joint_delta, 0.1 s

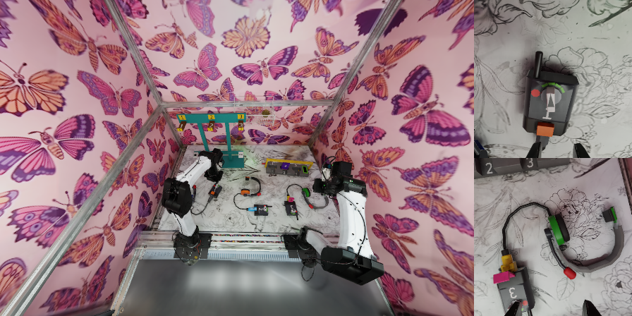R joints -19 62 69 -72 -2 -4, 219 -375 217, 41 -10 -91, -25 -97 0, 43. L joints -19 104 86 -73 0 -4, 316 197 115, 0 0 -100, -26 -97 0, 23. Camera -107 35 872, 63 3 -78, 2 -100 -2

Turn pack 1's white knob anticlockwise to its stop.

R500500500500500500501 L501502476527500497501
